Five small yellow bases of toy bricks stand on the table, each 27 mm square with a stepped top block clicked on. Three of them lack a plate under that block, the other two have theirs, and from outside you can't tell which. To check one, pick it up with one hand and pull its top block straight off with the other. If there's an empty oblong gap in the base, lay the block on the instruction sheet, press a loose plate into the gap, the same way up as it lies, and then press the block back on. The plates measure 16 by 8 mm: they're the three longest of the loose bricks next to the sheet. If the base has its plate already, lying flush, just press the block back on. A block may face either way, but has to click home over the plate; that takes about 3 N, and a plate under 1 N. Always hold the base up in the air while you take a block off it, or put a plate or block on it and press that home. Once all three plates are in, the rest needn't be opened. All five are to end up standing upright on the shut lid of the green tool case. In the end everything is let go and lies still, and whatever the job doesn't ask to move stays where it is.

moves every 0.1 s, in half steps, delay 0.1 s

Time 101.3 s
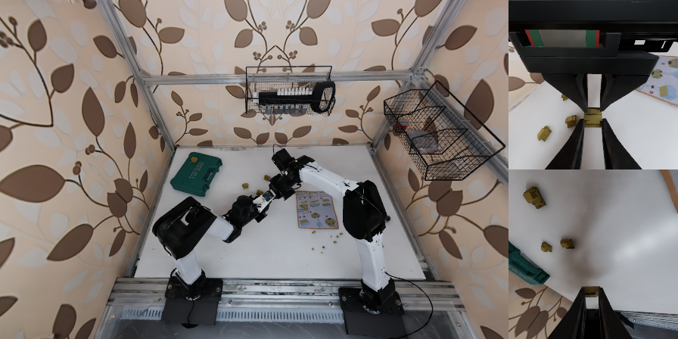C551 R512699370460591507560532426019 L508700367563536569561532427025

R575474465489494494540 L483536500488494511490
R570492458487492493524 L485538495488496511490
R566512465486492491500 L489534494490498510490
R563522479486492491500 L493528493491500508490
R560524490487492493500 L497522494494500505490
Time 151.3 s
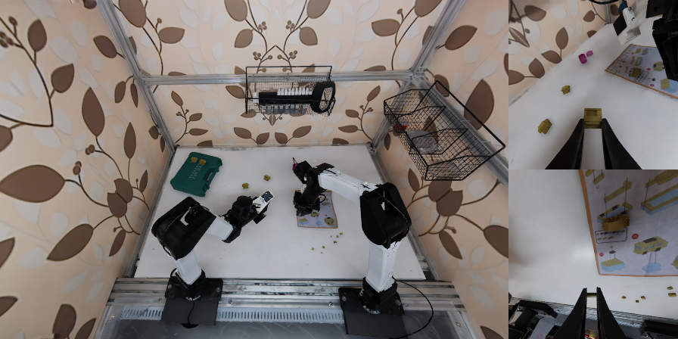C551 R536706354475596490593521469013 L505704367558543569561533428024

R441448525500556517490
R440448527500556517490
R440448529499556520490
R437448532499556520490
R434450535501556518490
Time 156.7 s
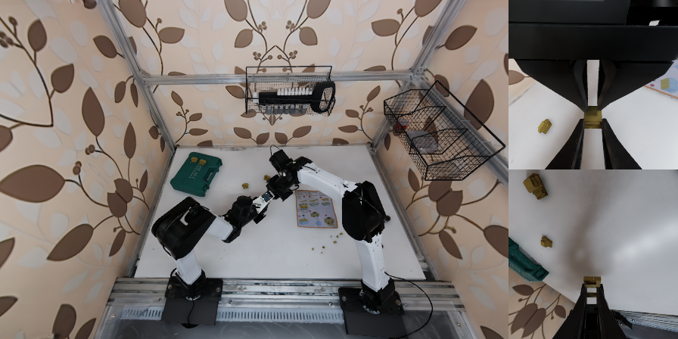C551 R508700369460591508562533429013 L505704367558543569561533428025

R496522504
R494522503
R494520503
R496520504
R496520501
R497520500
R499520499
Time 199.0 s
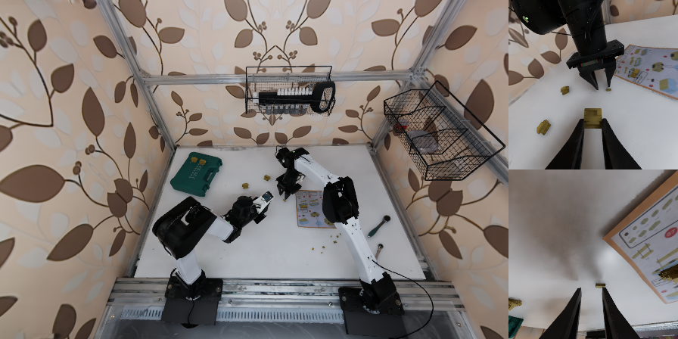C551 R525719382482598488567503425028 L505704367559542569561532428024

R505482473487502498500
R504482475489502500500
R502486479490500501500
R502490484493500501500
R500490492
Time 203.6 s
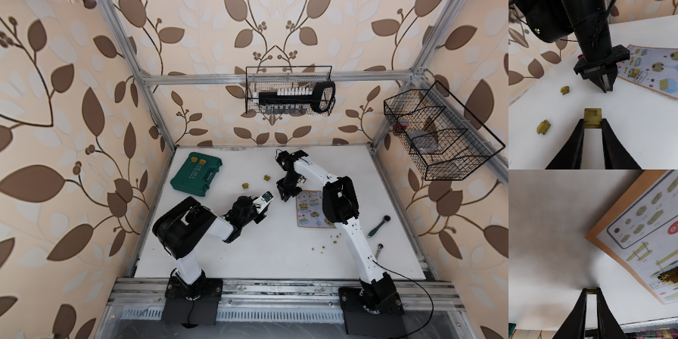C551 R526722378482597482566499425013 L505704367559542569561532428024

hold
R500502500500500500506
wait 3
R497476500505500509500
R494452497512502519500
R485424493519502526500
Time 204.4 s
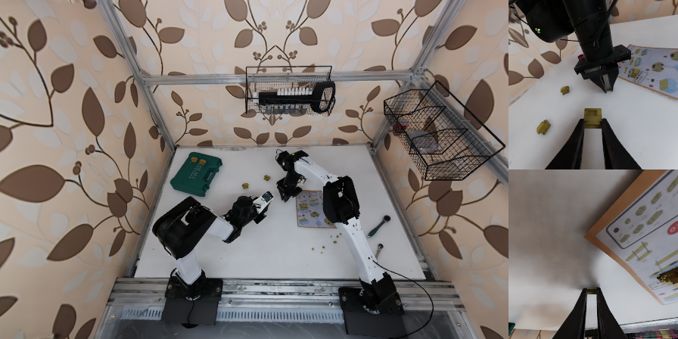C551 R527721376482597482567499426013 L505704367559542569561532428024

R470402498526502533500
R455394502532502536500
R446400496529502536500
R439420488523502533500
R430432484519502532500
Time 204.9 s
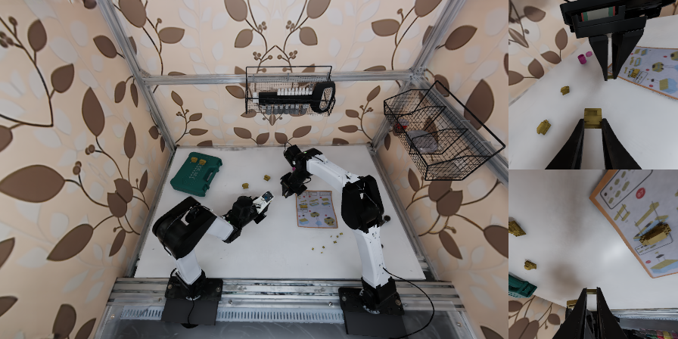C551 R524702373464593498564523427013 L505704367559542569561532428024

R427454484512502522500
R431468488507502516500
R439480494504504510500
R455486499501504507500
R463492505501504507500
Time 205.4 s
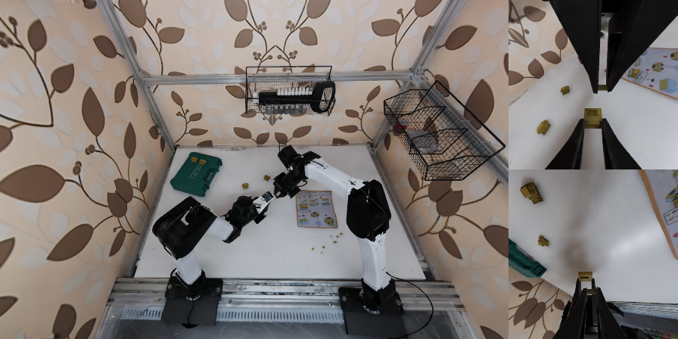C551 R513697368458591501563530429013 L505704367559542569561532428024

R469498510503504506500
R470504512503504506500
R473506512503504506500
R474512513503502506500
R477518514
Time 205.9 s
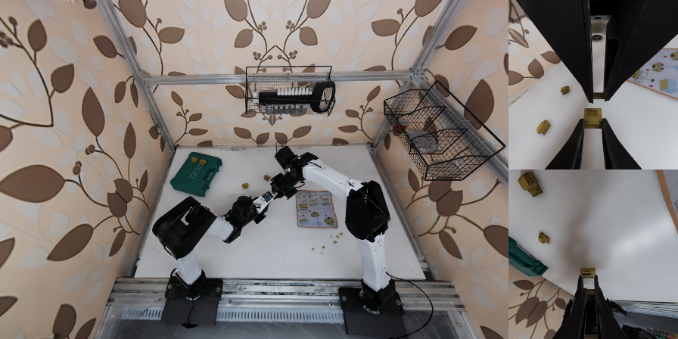C551 R511696368457590502562531428013 L505704367559542569561532428024

R478524512
R480526508
R483526505
R484528504
R486528502
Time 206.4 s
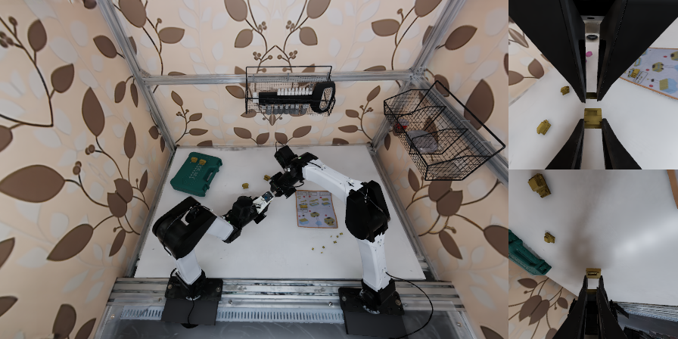C551 R510696369455589504561534429013 L505704367559542569561532428024

R487528501
R487528501
R487526501
R492520500
R494508500
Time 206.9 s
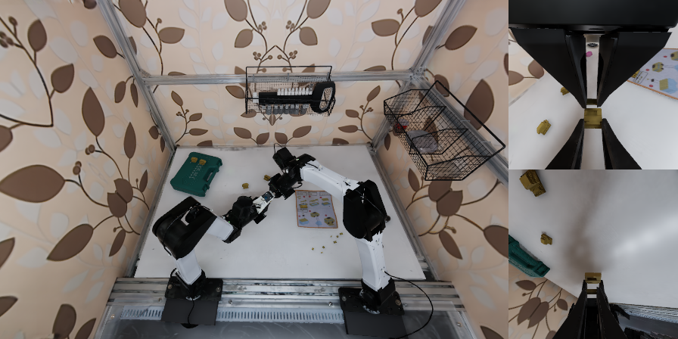C551 R509700369456590502561532428013 L505704367559542569561532428024

R497496503
R499494501
R500494500
R500494500
R500494500
R500496500
R500494500
R500494500
R500496500
R499494501
R499494501
R499494501
R500494503
R500494503
R500494503
R500496503
R498500504 L501500501
R498506504 L503500503
R500508503
R499510501
R500512500
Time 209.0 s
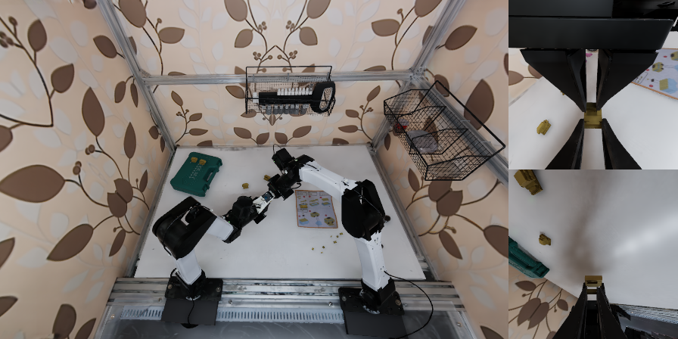C551 R508700370455589503561533428013 L505704367559542569561532428024

R500516500
R499518499
R500518497
R502520496
R502520496
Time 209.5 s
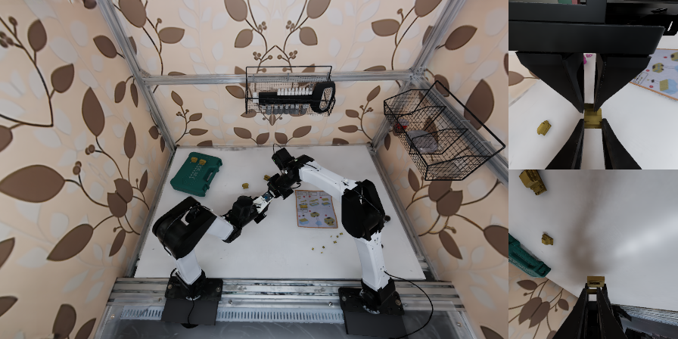C551 R508699370454589504561534428013 L506703368559542569561532428024

R503520494 L500504500
R503520494 L500506500
R503520494 L500506500
R503520494 L500506500
R503518494 L500506500
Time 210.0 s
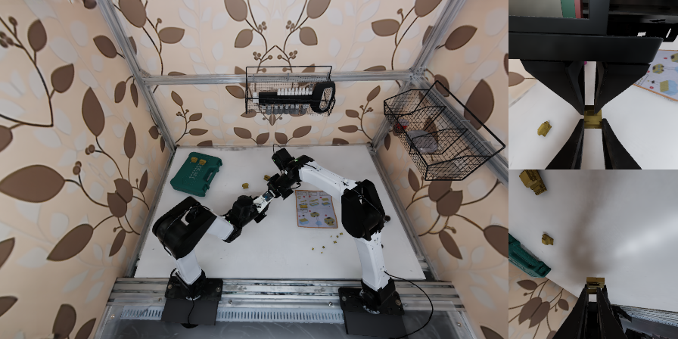C551 R508700370454589504561534428013 L506703368559542569561532428024

R503514497 L499506499
R501510499 L497504500
R500504500 L499500501
L500500500
hold
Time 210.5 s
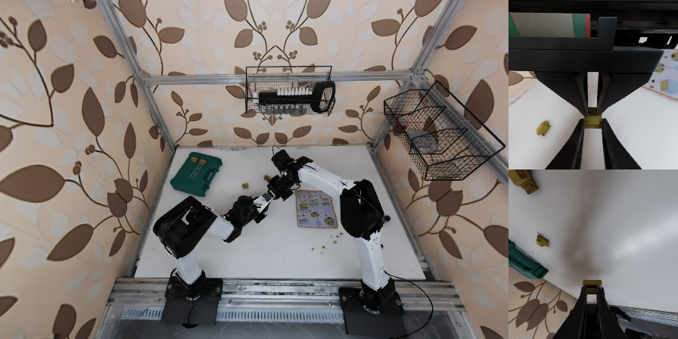C551 R508702370455589502561533428013 L506704368559542569561532428024

R500504503
R498508504
R497512506
R497516506
R497522508502502496500
R494528511 L501494501
R488548517504504496500 L501492501
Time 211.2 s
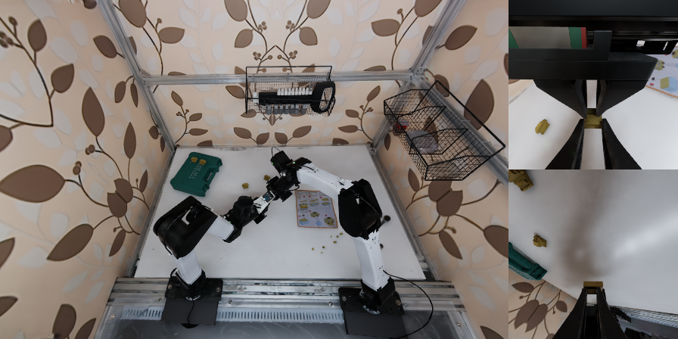C551 R507704369455589501561532428013 L505705367558545568561532427024

R484564521509504497500 L503488503
R487566521511506497500 L506480503506502495490
R492564521516506496500 L513472502509504492490
R501552521507506490500 L520462503512506486490
R506540524500504483500 L525452504515506483490
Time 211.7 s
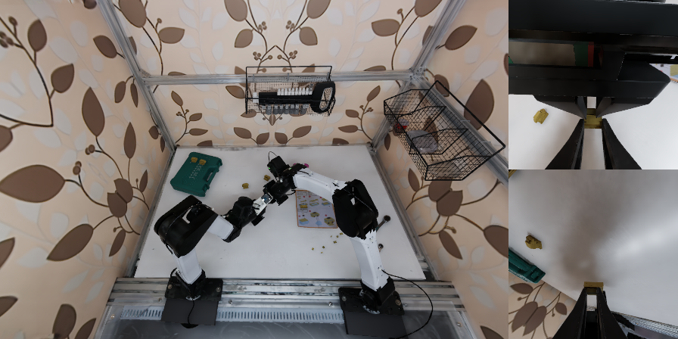C551 R503710369452588503560535428013 L501711367552552568562532428024

R518512522502504484500 L529446508516508482490
R525490515506506486500 L528446506516508482490
R534470507509504489500 L531448504515510483490
R540450501509504489500 L530450505515508483490
R534458501506504492500 L523458503512506486490
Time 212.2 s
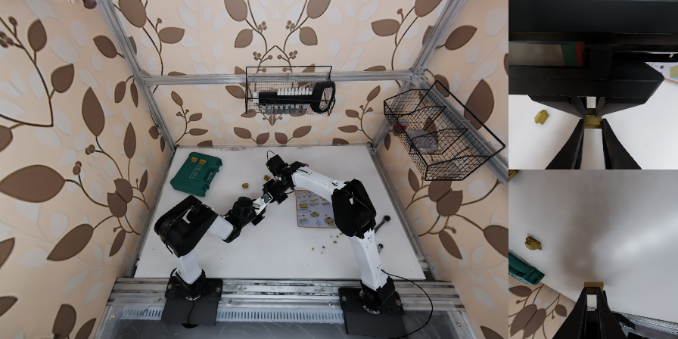C551 R505707370456590503561532427013 L503708367556547569562532428024

R523472501506502495500 L513472505507504493490
R511488503504500496500 L501488504
R507496502 L498498504
R506496503 L497500503
R506496503 L496500504
R506496503 L497500503
R506496503 L498500504
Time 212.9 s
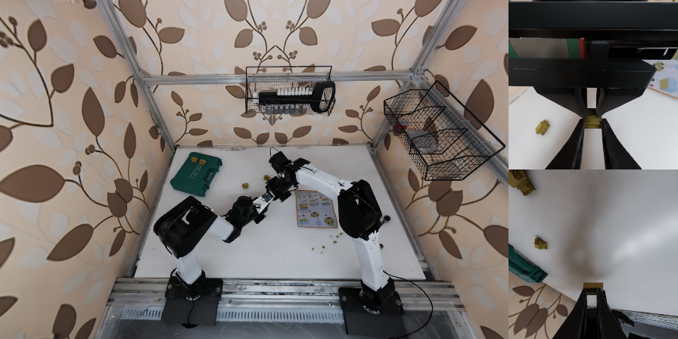C551 R507704370457590504560532427013 L505704367559543569561532428024

R508486503503498500500 L497500506
R511476500500496503500 L498500504
R514464498 L498500504
R516452493 L496502504
R531452501496496493500 L493506501
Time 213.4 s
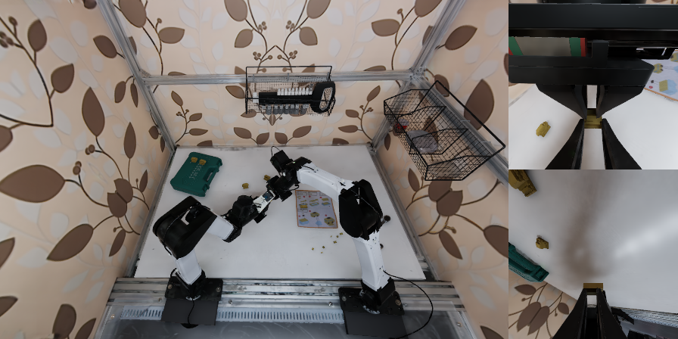C551 R508702370456590503559532426013 L506703368560542568561532427024

R546454508489496483500 L490514501
R565480519484496477500 L486522500494494505490
R576522519478496471500 L480548494488494511490
R585566514475496468500 L478562488484494515490
R594588521478500463500 L478560488484494515490
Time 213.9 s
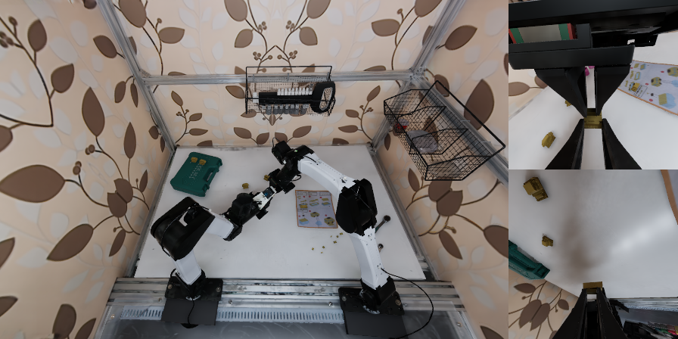C551 R510696372460591493564523427013 L508698369562535570562533428024

R597584524485502461500 L479548490487494512490
R608590533488506456500 L479534495491494508490
R618594540493508455500 L480518499497494506490
R616586544498508455500 L482512501500494503490
R616578547501508455500 L483504502503492500490
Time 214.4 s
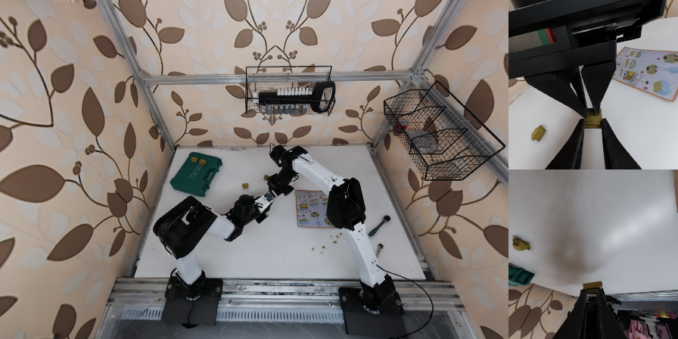C551 R510703369462590480567513427013 L508704366562544565558530424024

R617570551507510455500 L484496507504492499490
R617566551507510455500 L484494509506492497490
R616566553510510455500 L484492509506492497490
R616566553510510455500 L484492509506490497490
R616566553510512455500 L483492511506490497490
R616566553510512455500 L483492511507490499490
R617566554510512455500 L483492511507490499490
R617566554510512455500 L483494511507490499490
R624580556507510452500 L483494511506490497490
R623580557507510452500 L483494511506490497490
R623580557507510452500 L483492511506490497490
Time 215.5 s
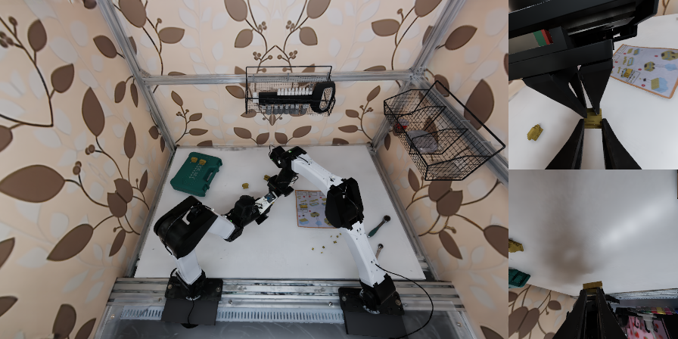C551 R510704368462590478568511428013 L508705366562545564557530424024

R623576557510512452500 L483490511507490499490
R623574557510512452500 L483486511509490497490
R623574557510512452500 L483486511509490497490
R623574557510512452500 L483486511509490497490
R623574557510512452500 L483486511509490497490
R623574557510512452500 L481486512507490496490
R623574557510512452500 L481486512507490496490
R623572557510512452500 L481486512509490497490
R623574557510512452500 L481486512509490497490
R623574557510512452500 L481486512509490497490
R623574557510512452500 L481486512509490497490
R500500500500500500500 L481486512509490497490
L481486512509490497490
R506502503 L481486512509490497490
R511504503 L484488512506490497490
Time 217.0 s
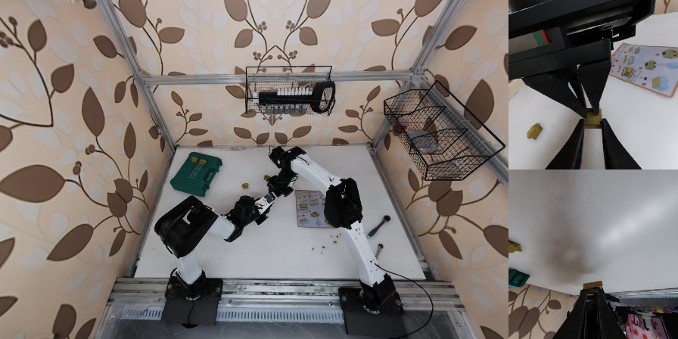C551 R509705368461589477568511428013 L508705366561545565558531424024

R514506503 L487488510506492497490
R516506502499502493500 L490488510504494499490
R516506502499502493500 L491490508504494499490
R517506500500502492500 L493490510504494499490
R517506500500500492500 L494490508504494499490
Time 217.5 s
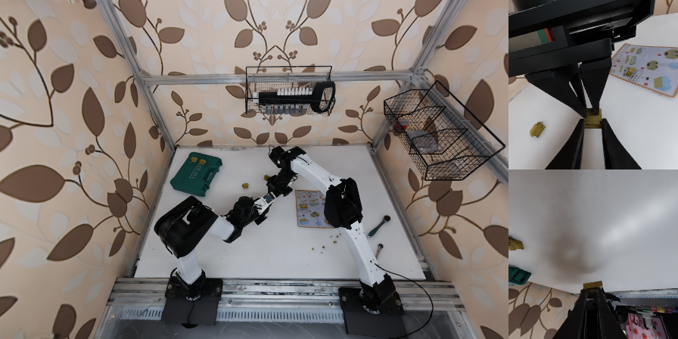C551 R509704369460589478568513428013 L507705366561544566559531425024

R517508500500500492500 L494490508
R518508499499502490500 L496492507
R518508499499502490500 L496492507
R521508499499502490500 L498492507
R523508498499502490500 L500492506
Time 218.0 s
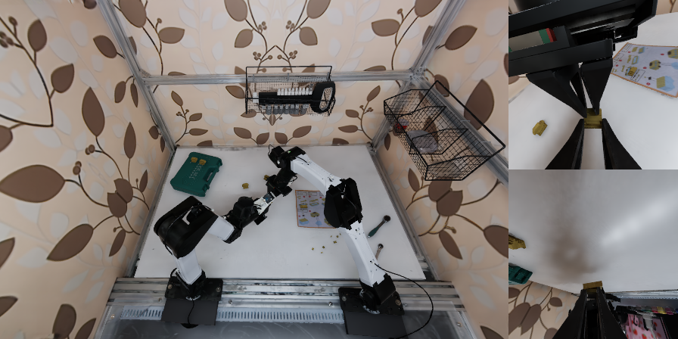C551 R508704369459589478568514428013 L506705367559544568560532427024

R523508498496502490500 L501492504
R524508496496502490500 L501492504
R526508495497502489500 L503494503
R524510494495502489500 L501494501
R524510494495502489500 L503496500
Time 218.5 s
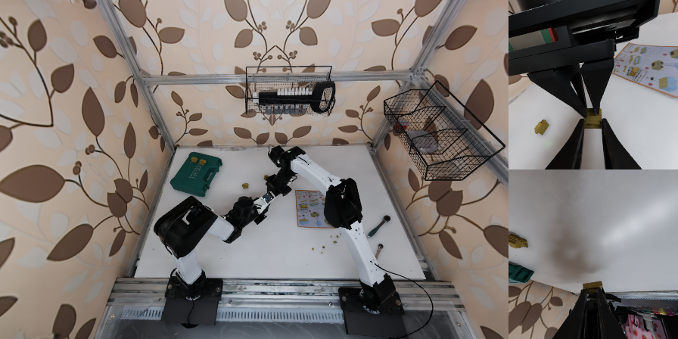C551 R508704369458589479568515428013 L506705367559543568561532427024

R517498498510508493500 L501496501
R510488502524512496500 L503496500
R511478500535514500500 L503496500
R513468502541516500500 L503496500
R514472500530512497500 L501506499
R514476498514508495500 L499516496493502504490
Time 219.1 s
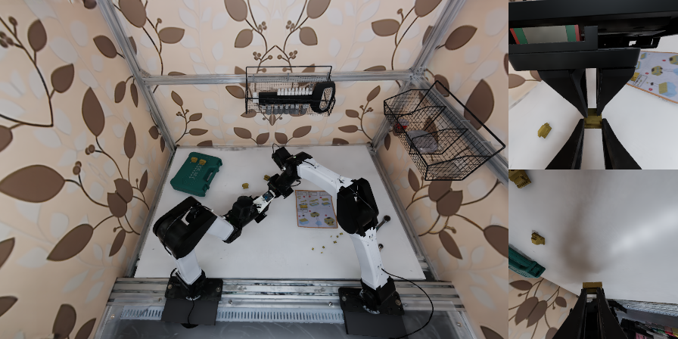C551 R509700370454589500562532429013 L507701368560538570562533429025

R511488495503504494500 L497526494490502507490
R512494492 L496530493488502508490
R512494489 L497530491488502508490
R510494488 L497530491490502507490
R510492488 L497528491490502507490
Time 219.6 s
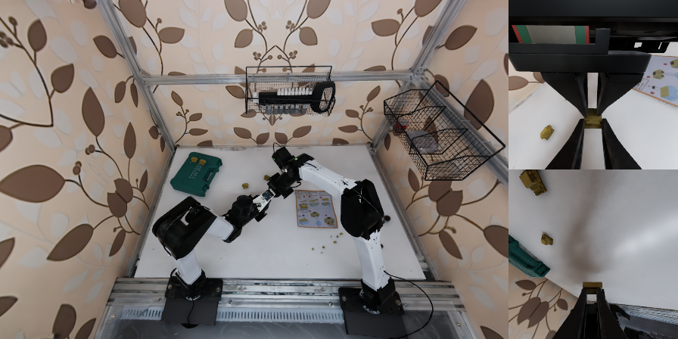C551 R508699371455589502562533429013 L507701368560538570562533429024

R510492488 L497526491490502507490
R509488489 L496524493493500507490
R507486490 L495522494494500505490
R506484492 L493518496496498504490
R504488493 L493518496496498504490
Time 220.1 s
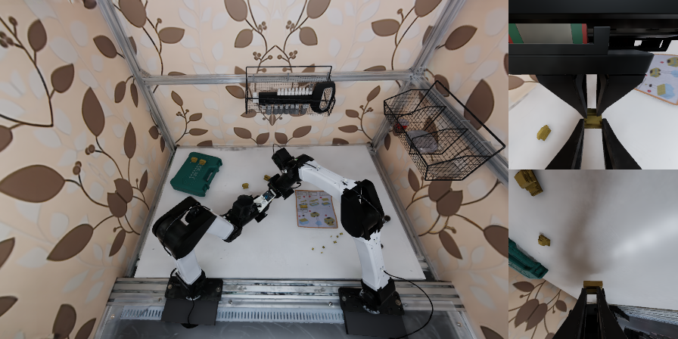C551 R510700369458591501563530428013 L506702368560540569561533428025

R496490501 L499514493
R484488512505500509500 L509514486496506501490
R480486516508500512500 L509514486496508501490
R480488516508500512500 L507514487496506501490
R481488515507498510500 L505512490496504501490
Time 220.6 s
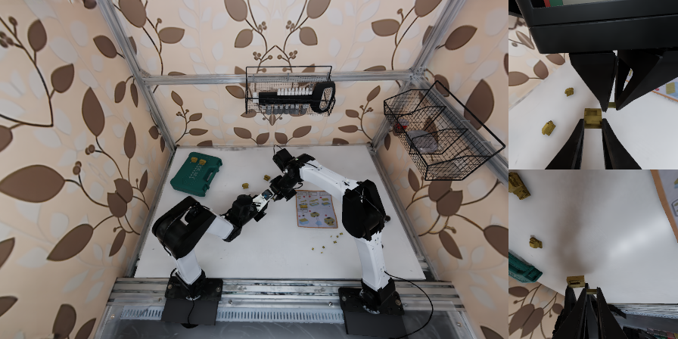C551 R511700368460592500563528427013 L505702369557541571563533430025

R487490510504498507500 L505510490496504501490
R491494505 L505508490
R494494503 L506506492
R497496503 L504504493
R497496503
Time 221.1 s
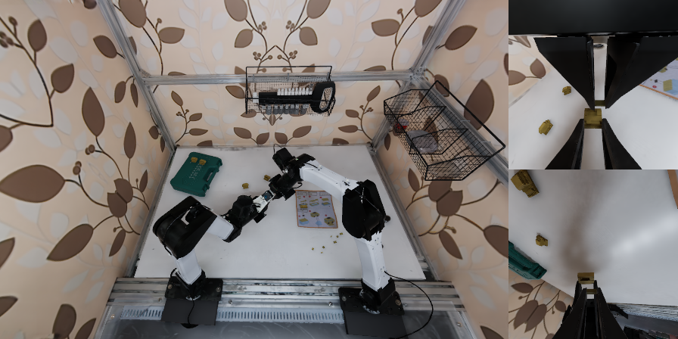C551 R510699368458591501562530428013 L505704368558542569562533428025

R499496501
R500496503
hold
hold
hold
hold
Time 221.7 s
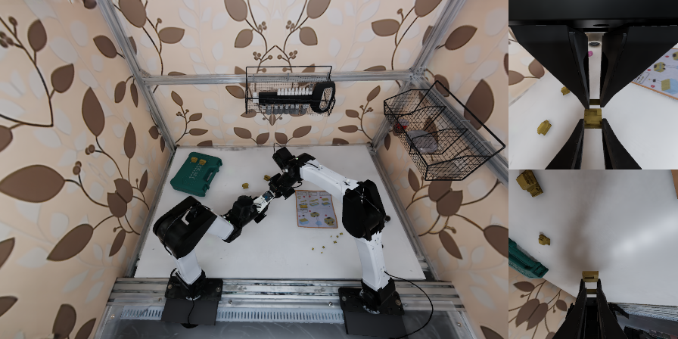C551 R510698369457590502562531428013 L505704368558542569562532428025

hold
R524508513495500491500
R547512527488500484500
R564532533482500475500
R574570520474498467500
R571608493466496461500
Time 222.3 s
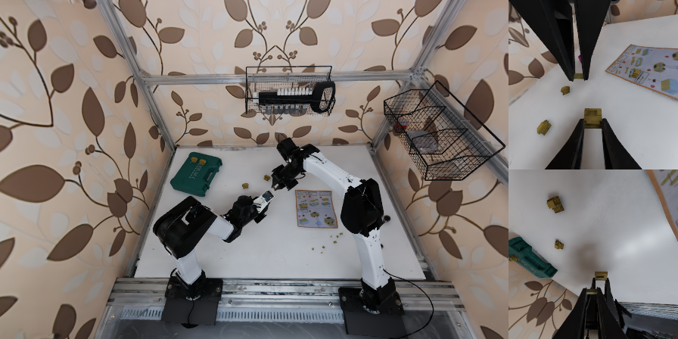C551 R514693377458591504560531427013 L505704368558542569562532428025

R564620481463496461500
R556614477466494464500
R549600482471496467500
R544586483475496471500
R536576483481496477500
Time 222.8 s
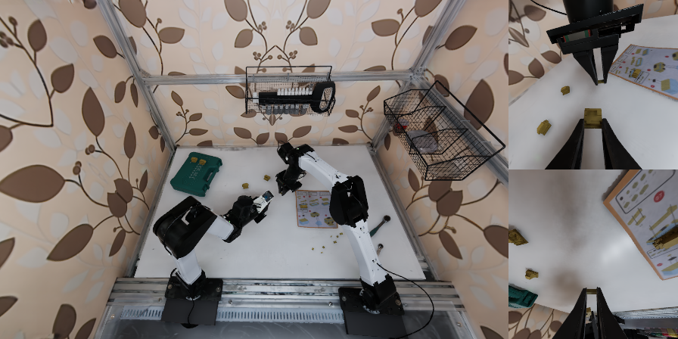C551 R523709379475596490564509424013 L505704368558542569562532428025

R527568480484496483500
R519564479486496485500
R515562481488498487500
R515566481488498487500
R515568481486498488500
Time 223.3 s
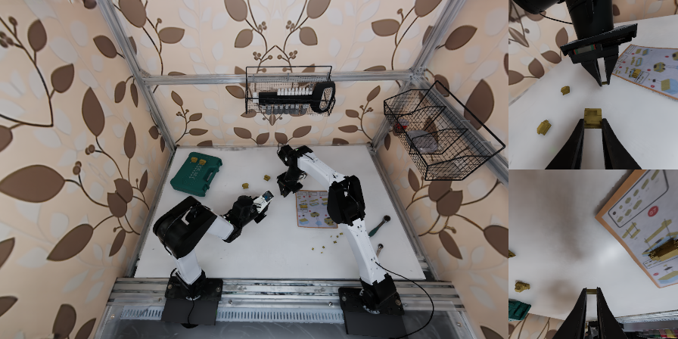C551 R525712379477597489565506424013 L505704368558542569562532428025

R516566479486498488500
R515562478486498488521
R515556478488498490521
R515552478488498490514
R515552478488498490500
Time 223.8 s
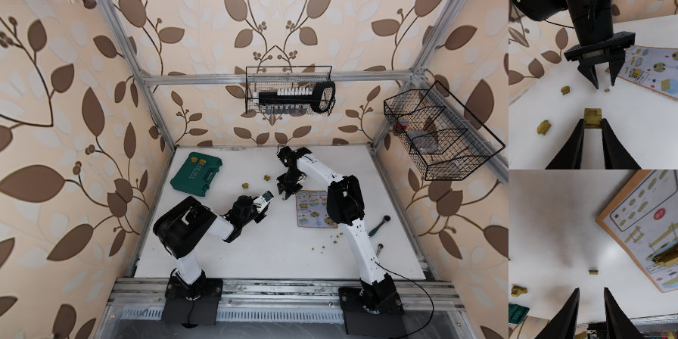C551 R525715379478597488565506424033 L505704368558542569562532428025

R513548479488498490500
R513542482489498491500
R516530491490498493500
R516512499496498496500
R513498505
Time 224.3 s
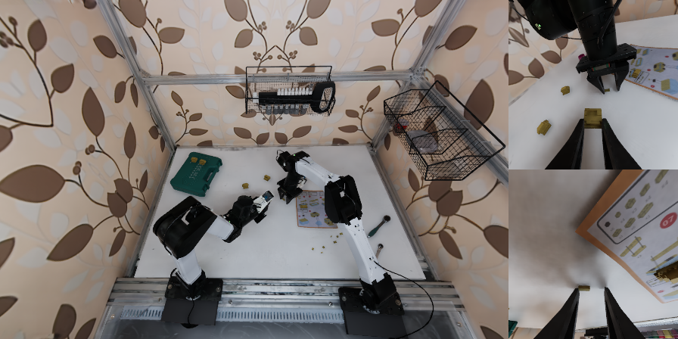C551 R526721377481597483565500424034 L505704368558542569562532428025

R510494505
R508494503
R506494503
R504494502
R504494502
R504494502
R504494502
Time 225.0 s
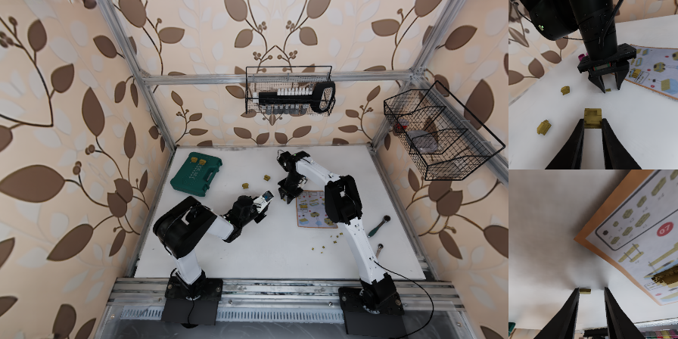C551 R527722377482597483566499425034 L505704368558542569562532428025

R501494501
R500494500
R497496500
hold
hold
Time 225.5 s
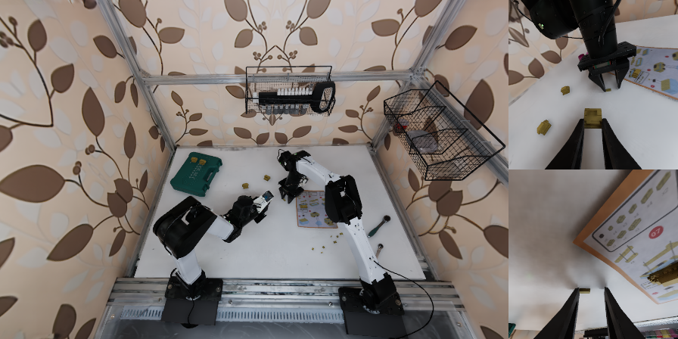C551 R528721378483597483566498425034 L505704368558542569562532428025

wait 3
R500490500500504500500
R500480500
R500476508
R500476514
R500486511
R504504502496504498500
R506514497493504498500
